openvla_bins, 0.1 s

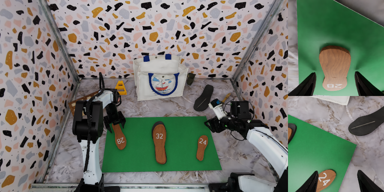R 347 128 858, -29 5 96, 89 -35 29, 68. L -155 185 959, 10 80 59, 91 -32 27, 66. Camera 883, -1 -64 -77

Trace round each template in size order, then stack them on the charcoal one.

128 128 128 128 128 128 193 128 129 128 128 128 128 189
